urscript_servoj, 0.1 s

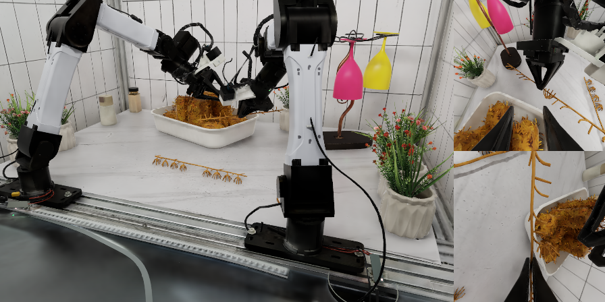R joints 21 110 86 -39 -28 -112, 401 -65 124, 20 58 -79, 57 59 58, 3. L joints -20 116 93 -26 49 54, 422 5 169, 10 -86 -51, -98 -1 -18, 41. Camera -503 -342 385, 87 31 -37, 34 -94 -1
servoj([0.3603, 1.9200, 1.5035, -0.6759, -0.4950, -1.9504]) # right
rq_move(246) # right
servoj([-0.3548, 2.0281, 1.6149, -0.4606, 0.8600, 0.9461]) # left
rq_move(142) # left

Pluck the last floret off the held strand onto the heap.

rq_move(255) # right
servoj([-0.3875, 1.9859, 1.5854, -0.4951, 0.8749, 0.9669]) # left
rq_move(141) # left
